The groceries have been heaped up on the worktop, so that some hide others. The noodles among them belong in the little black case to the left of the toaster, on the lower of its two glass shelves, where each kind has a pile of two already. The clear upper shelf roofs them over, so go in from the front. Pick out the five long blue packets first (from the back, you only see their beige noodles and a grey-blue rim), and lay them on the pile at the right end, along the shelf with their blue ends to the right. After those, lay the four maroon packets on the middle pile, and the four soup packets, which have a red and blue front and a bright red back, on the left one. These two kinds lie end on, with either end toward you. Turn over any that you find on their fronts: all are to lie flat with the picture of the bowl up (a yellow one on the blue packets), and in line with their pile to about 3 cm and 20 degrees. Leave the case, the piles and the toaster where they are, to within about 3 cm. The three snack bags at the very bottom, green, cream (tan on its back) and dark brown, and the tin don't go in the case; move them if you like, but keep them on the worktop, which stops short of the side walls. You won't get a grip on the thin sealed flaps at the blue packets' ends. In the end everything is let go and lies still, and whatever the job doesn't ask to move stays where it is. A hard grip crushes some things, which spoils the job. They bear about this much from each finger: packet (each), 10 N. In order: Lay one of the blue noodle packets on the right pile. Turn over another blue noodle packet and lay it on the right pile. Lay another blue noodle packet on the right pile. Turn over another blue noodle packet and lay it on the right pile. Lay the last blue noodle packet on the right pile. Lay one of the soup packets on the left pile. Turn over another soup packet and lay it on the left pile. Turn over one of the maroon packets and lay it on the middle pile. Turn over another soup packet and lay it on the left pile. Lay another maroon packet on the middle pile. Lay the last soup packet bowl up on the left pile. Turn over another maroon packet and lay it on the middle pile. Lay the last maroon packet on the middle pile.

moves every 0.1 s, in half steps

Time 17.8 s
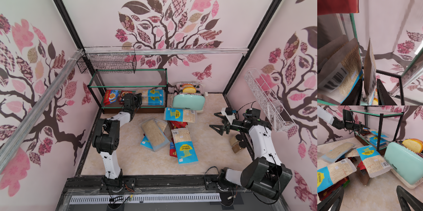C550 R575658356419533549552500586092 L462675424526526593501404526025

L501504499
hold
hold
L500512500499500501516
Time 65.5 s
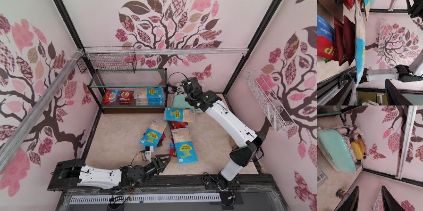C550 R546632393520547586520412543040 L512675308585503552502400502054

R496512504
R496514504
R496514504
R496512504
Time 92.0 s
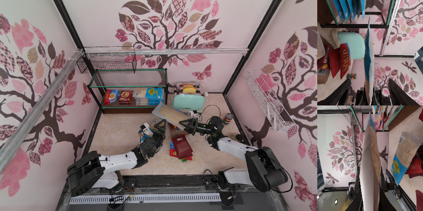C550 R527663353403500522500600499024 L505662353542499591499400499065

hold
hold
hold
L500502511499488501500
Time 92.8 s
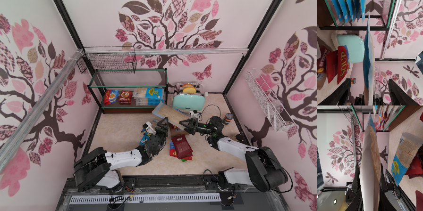C550 R527663353403500522500600500024 L509661356537500593500400500065

L511502517
L508502511500502500500
L507500513
L505498514
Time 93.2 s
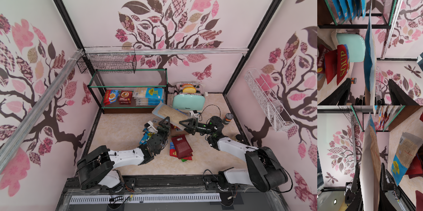C550 R527663353403500522500600500024 L511662358537501593501400500065

L507498519
L508498520
L504496518
L501496513
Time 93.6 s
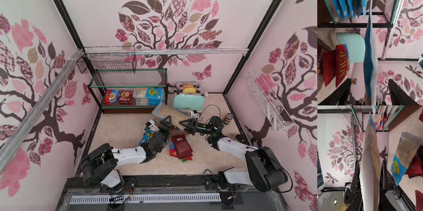C550 R527663353403501522500600499024 L513663360537501593501400501065

L496494507
L494494506
L494494506
L494494506
L496496504
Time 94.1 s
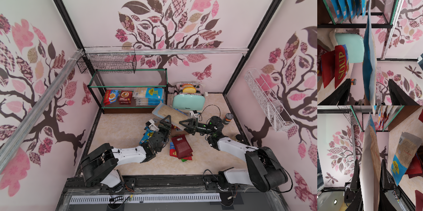C550 R527663353403501522501600499024 L512662361537500593500400500065

L497498503
hold
hold
hold
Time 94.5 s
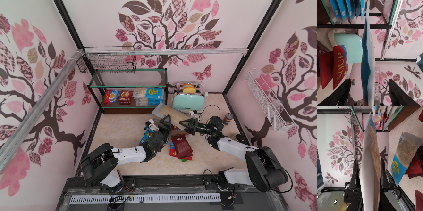C550 R527663353403501522501600499024 L512662361537499593500400500065

hold
L500502500499498501460
L500502500499498501460
L500502500499498501474
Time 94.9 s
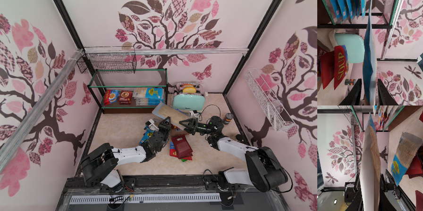C550 R527663353403501522500600500024 L512662361537500593500400500026

L501498499500500500495
hold
hold
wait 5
R500500500500500500512 L500498500
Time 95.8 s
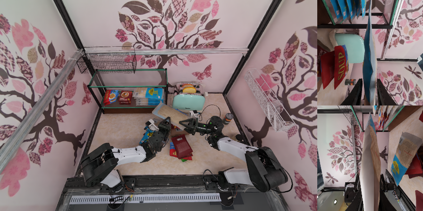C550 R527663353403501522500600499027 L512662361537500593500400500025

R500500500500500500512 L500500500
R527500488500498500508
R556502477499496499500 L500494500
R564504469497494497500 L500494500
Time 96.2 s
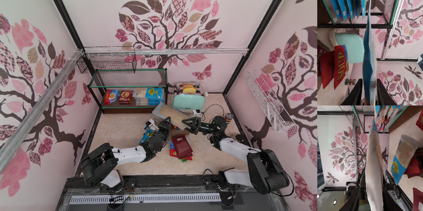C550 R533661353403500524500600501036 L512662361537500593500400500024

R566512453490494493500 L482494504500504500500
R565520443486494488500 L464494509498508504500
R545524451485494490500 L466496508498508504500
R528536454485494490500 L450492520491508505500
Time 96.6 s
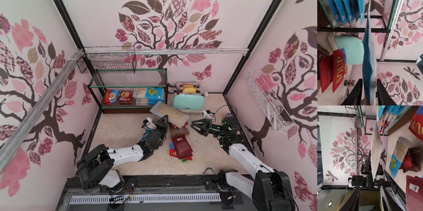C550 R543658348404502526503600504036 L508660363538501593500400501024

R518546461482494487500 L448492527487512507500
R516542465486496488500 L447494531484512507500
R510530473489496491500 L447482534489504503500
R502524482489494497500 L457474536492500500500
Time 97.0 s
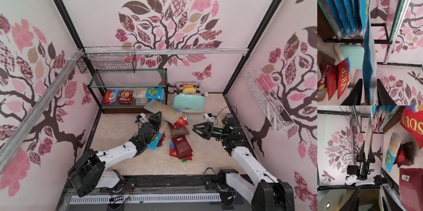C550 R546661344404508526508600502036 L498660370537509592504400508024

R497520489490496498500 L465470530497498497500
R499516493492496500500 L477472516518504539500
R499514493492496500500 L491476503536510581500
R499514493492496500500 L499474496551516617500
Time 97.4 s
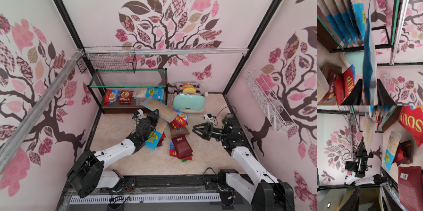C550 R546662343404509525509600500036 L495660373536512592526404503024

R500512494492498500500 L500470497562516634500
R500508497 L499466499568518643500
R500504497 L499466499570518649500
L499464499573518652500
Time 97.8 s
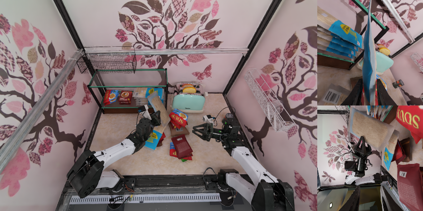C550 R546663343403509524509600497036 L495661373537513592580446475024

L496464498573518652500
L496464498573518652500
L496464498573516652500
L496464498573516652500
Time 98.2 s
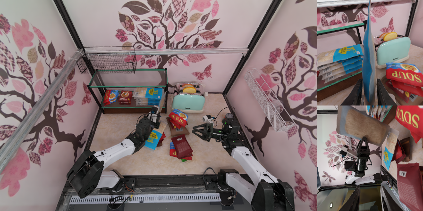C550 R546663343403509524509600497036 L496662372538514592589523460024

L496464498573516652500
L497464500572518653500
L497464500572518653500
L474468514548514617500
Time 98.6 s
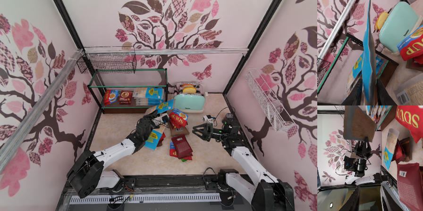C550 R546663343403509524509600497036 L495662373537516591541586469024

L453472526525508581500
L456472523513502546500
L456472517508498531500
L464476509505496526500
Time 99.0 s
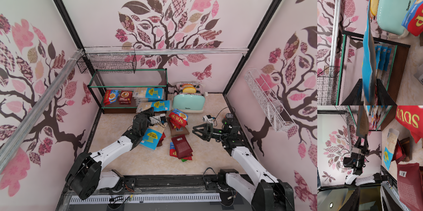C550 R546663343403509524509600497036 L487662377531522593514595473024

L464476509505494523500
L462472512507492519500
L466468511508494514500
L469466508508494511500
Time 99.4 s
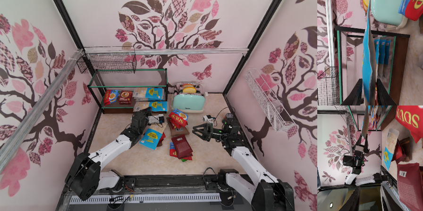C550 R546663343403509524509600497036 L483663379527526593503596472024

L472464508508494509500
L476462507508494509500
L474462508510492507500
L474462508510492507500
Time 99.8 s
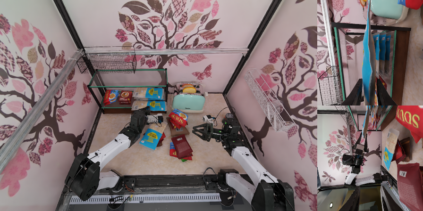C550 R546663343403509524509600497036 L480663380523528593497596472024

L476464507510492504500
L482466504510494502500
L486464503510496499500
L490464501509496497500
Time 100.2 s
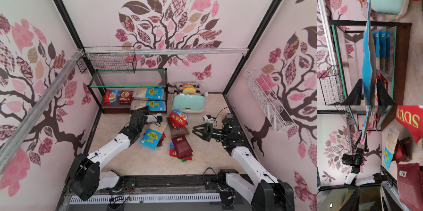C550 R546663343403509524509600497036 L478663380521529593494596472024

L490464501509496495500
L490464501509496495500
L492464500509498495500
L493466501509498495500
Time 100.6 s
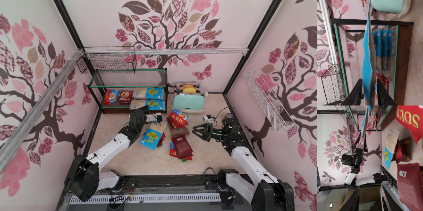C550 R546663343403509524509600497036 L478660380520527594495596473025

L496476501507498496500
L499490501
hold
hold
hold
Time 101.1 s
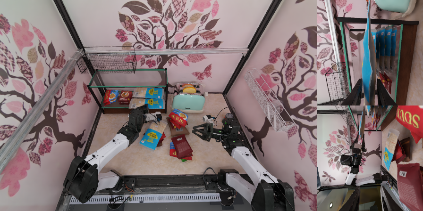C550 R546663343403509524509600497036 L477658380520525595496597475025

hold
hold
L500504500
L500506500
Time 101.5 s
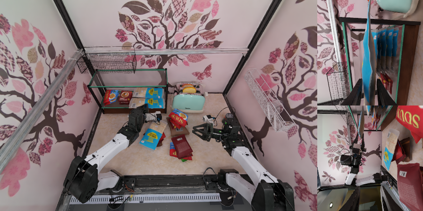C550 R546663343403509524509600497036 L477657381520524595497597476025

L500506500
L500506500
L506506530497504500500
L514502558499508499500
L522500584500510500500
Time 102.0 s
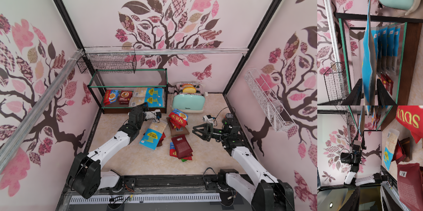C550 R546663343403509524509600497036 L476658386519525595497597475025

L526494561501512499500
L523486558504512499500
L518482565504510499500
L512482582503506500500
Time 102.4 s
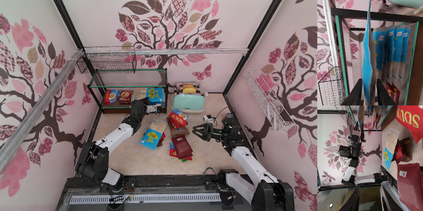C550 R546663343403509524509600497036 L478657397521524595498597476025

L511494589
L511504584499506501500
L514508575499508501500
L514510555499508501500
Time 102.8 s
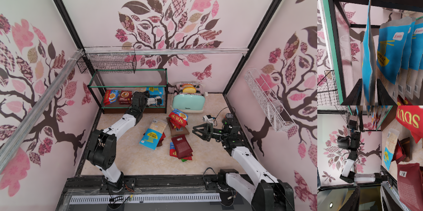C550 R546663343403509524509600497036 L477657411521523595499597476025

L515512544497508503500
L516514537497508503500
L515516536497508503500
L511522531497506503500
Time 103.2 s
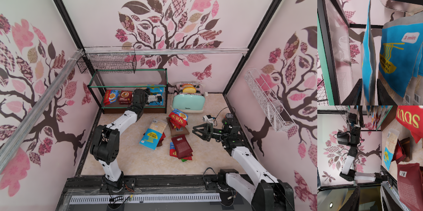C550 R546663343403509524509600497036 L478657416522523595498597477025

L509522527497506503500
L511518523497506503500
L508510523
L507504521499504501500
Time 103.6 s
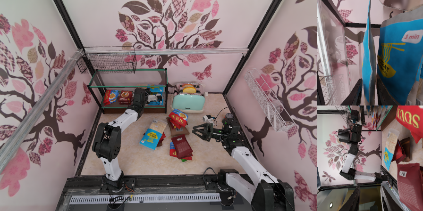C550 R546663343403509524509600497036 L478659419522524595498597476025

L505506523499502501500
L504510521
L505516514
L504518510496502504500
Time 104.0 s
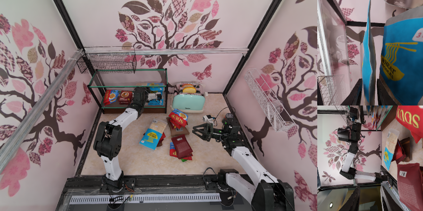C550 R546663343403509524509600497036 L478658421521523595499597477025

L506516506496502504500
L507516507496502504500
L508516506496504504500
L508516506496504504500
L507516504494502503500
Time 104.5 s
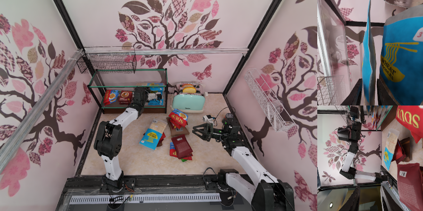C550 R546663343403509524509600497036 L478659422521523595498597477025

L504512502
L504508499
L504502499
L504500499
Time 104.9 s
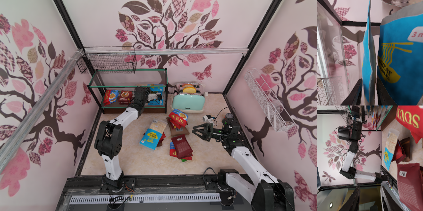C550 R546663343403509524509600497036 L478660422521526594497597475025

hold
hold
hold
L501502499501502499512
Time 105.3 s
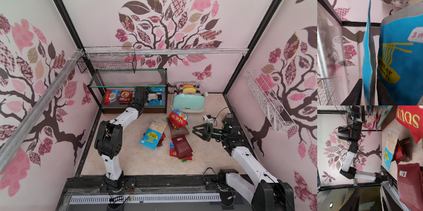C550 R546663343403509524509600497036 L478660422521526594497597474027

L500506500501500499512
L502500470503502500508
L503498439
L499496412503500500500
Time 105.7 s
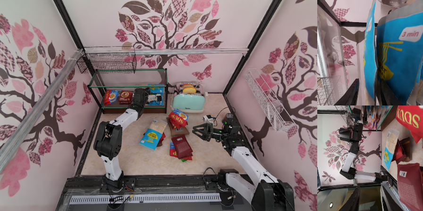C550 R546663343403509524509600497036 L478662419522526594496597474036

L500480419
L502476418506506497500
L495492416500510497500
L488518404493514501500
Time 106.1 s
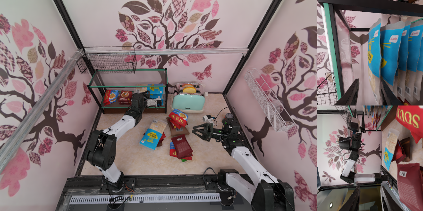C550 R546663343403509524509600497036 L478658407526522594497597478036

L493520421491512503500
L495518419491514503500
L493522412490516504500
L491532398487518504500
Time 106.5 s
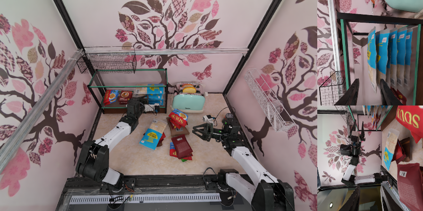C550 R546663343403509524509600497036 L477656397531522593496598479036

L492530416487514504500
L495528416491520503500
L496536412491524503500
L497544398490530504500
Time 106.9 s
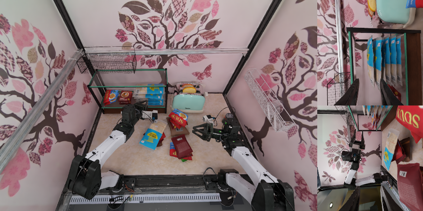C550 R546663343403509524509600497036 L477655382542521588494598480036

L496534418491524503500
L499542432494532503500
L503560439494542503500
L498582455496548501500
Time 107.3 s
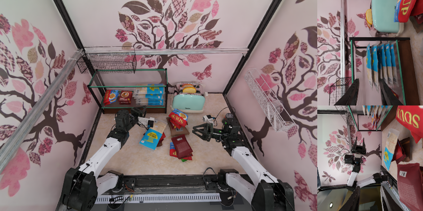C550 R546663343403509524509600497036 L476658374554520581492598482036

L499578465500554500500
L499564482503544500500
L496558490501534501500
L503542486470516471500
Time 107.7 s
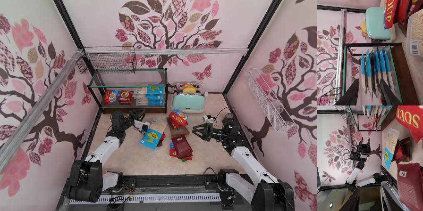C550 R546663343403509524509600497036 L474665374568518571490598484036

L503530483438500441500
L505528482408488416500
L499530484390480403500
L497534486381478396500
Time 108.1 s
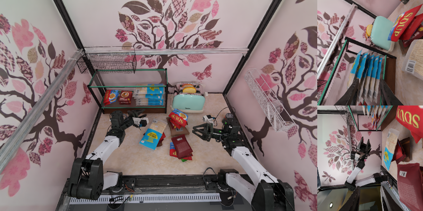C550 R546663343403509524509600497036 L475664373572516568525585454036

L496536487375476393500
L496536487374476391500
L495538489372474393500
L495538489371474391500
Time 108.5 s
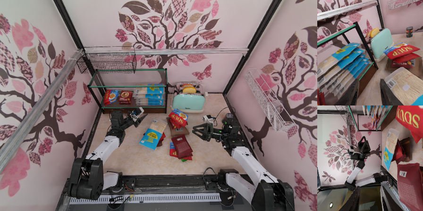C550 R546663343403509524509600497036 L476663373572515567562528427036

L495538489371474391500
L493538490371474391500
L493540490372474393500
L495538489372474393500
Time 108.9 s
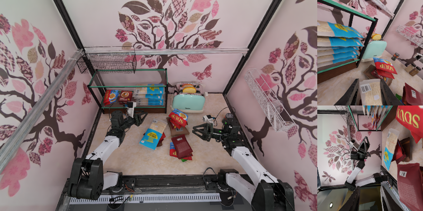C550 R546663343403509524509600497036 L476662373572514568565454440036

L493540490372474393500
L493540490372474393500
L495540489372474393500
L499548487404498423500
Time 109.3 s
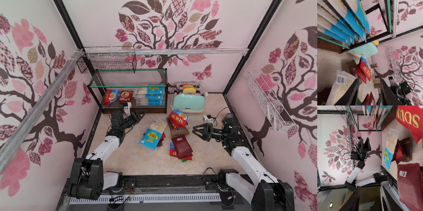C550 R546663343403509524509600497036 L475662373573514567532407484036

L503556483439520451500
L502572484467538474500
L503574483483546485500
L503572483492550489500
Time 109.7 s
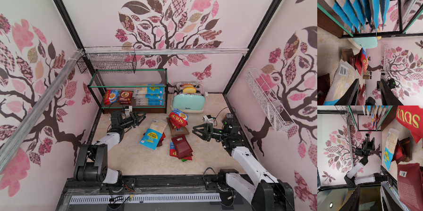C550 R546663343403509524509600497036 L474673374583514554516401501036

L502562487497548491500
L502532487504536493500
L502524487507532496500
L499526487506530497500
